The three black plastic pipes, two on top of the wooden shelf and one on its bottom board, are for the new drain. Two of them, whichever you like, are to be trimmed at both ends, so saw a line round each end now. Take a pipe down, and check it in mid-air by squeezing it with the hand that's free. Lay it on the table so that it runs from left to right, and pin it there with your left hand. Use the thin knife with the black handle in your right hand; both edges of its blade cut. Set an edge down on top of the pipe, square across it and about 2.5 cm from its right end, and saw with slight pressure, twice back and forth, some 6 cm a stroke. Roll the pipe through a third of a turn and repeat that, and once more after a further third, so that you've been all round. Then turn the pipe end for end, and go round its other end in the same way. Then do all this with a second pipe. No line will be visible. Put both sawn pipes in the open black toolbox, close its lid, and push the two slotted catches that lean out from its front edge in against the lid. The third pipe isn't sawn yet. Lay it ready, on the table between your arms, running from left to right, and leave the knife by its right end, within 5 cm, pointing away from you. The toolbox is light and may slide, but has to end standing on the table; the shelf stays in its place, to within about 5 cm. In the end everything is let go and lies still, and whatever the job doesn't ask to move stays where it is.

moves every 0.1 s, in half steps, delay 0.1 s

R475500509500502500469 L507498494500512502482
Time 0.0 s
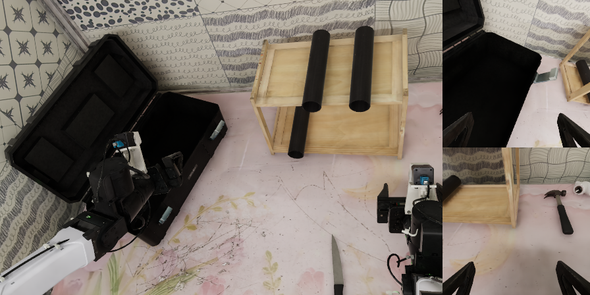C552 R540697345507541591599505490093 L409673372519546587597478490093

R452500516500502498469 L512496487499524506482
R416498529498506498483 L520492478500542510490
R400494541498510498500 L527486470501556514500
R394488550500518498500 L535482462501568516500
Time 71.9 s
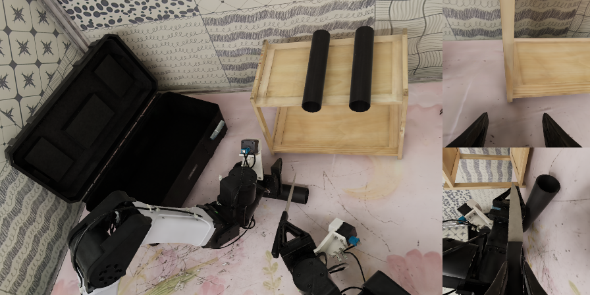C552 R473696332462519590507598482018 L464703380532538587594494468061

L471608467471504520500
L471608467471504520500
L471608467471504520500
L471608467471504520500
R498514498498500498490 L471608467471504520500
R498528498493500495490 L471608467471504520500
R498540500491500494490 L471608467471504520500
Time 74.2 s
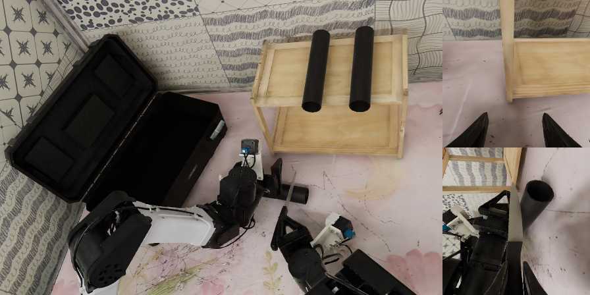C552 R472701336464521591509598481018 L464703380532538586594494467061

R513522522491508498490 L471608467471504520500
R518524558494514499490 L471608467471504520500
R524528579496518501490 L471608467471504520500
R526530568496516501490 L471608467471504520500
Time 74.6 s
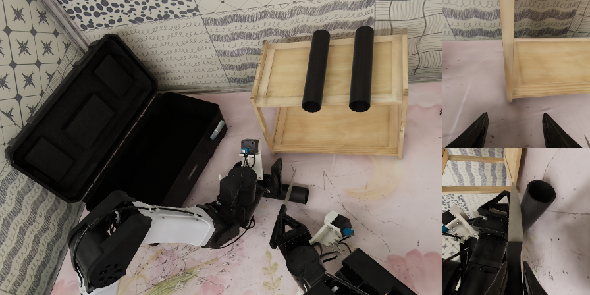C552 R473701341466521592509598481018 L464703380532538586594494467061

R522528549494512501490 L471608467471504520500
R506520499492502500490 L471608467471504520500
R494514460492494500490 L471608467471504520500
R487510425489488498490 L471608467471504520500
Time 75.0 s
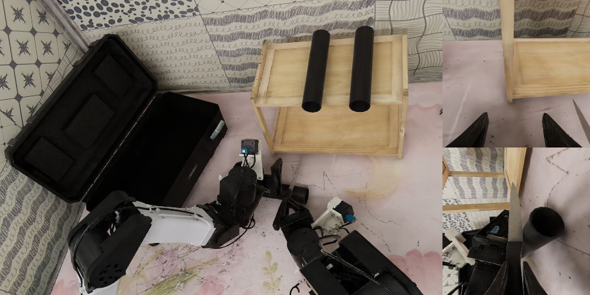C552 R475703348471520594508598481018 L464703380533538586594494467061

R484506399489484496490 L471608467471504520500
R485510407487484497490 L471608467471504520500
R493514426489488496490 L471608467471504520500
R501492455496494501490 L470608465471504520500
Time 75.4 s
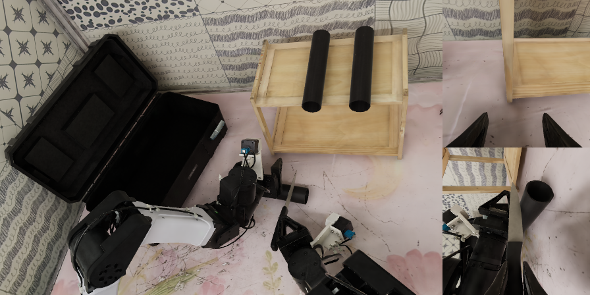C552 R473701336464521591510598481018 L464703380533538586594494467061

R506466470501498506490 L470608465471504520500
R518454466503498504490 L474594471475504519500
R526448458500498500490 L477580476481504518500
R547470448494496479490 L480554484489502515500
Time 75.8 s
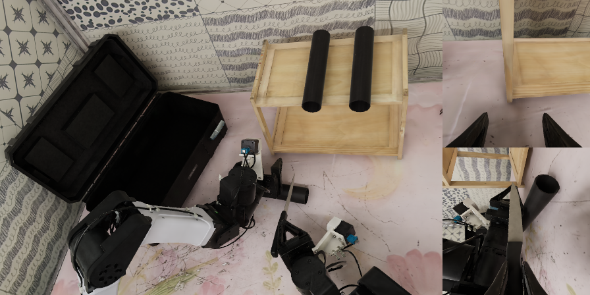C552 R473695332462518591509598484018 L464703380533538586594494467061

R558494445487494458490 L484530491496502511500
R572530451482492430490 L485504497500502510500
R579562455474492411490 L488478500504502507500
R583588457469490396490 L487456498502504508500
